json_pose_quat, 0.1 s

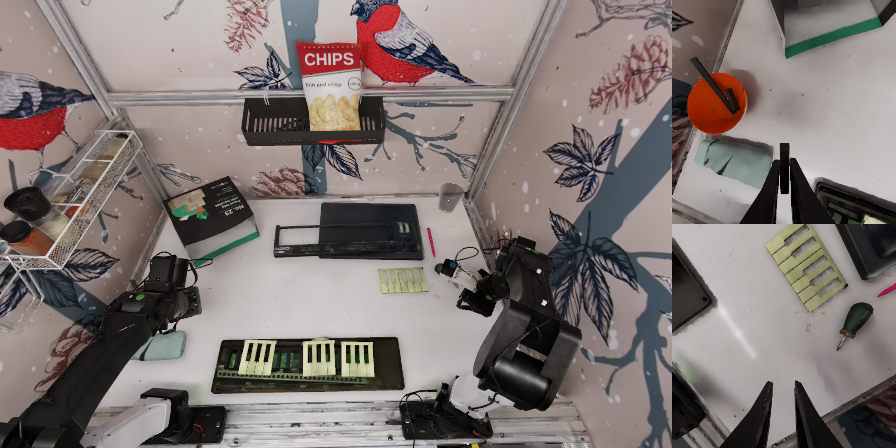R 249 -385 112, 19 28 -94, 82 -57 0, 20. L 248 329 126, 46 23 -86, 29 -95 -10, 9. Camera -131 -52 874, 65 -1 -76, -2 -100 0
{"right": {"position": [0.249, -0.385, 0.112], "rotation": [0.081, -0.873, -0.456, -0.151], "gripper": 0.020}, "left": {"position": [0.248, 0.329, 0.126], "rotation": [0.086, -0.954, -0.131, -0.254], "gripper": 0.009}}

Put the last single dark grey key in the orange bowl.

{"right": {"rotation": [0.080, -0.873, -0.457, -0.151]}, "left": {"position": [0.260, 0.368, 0.129], "rotation": [0.100, -0.934, -0.199, -0.278], "gripper": 0.003}}
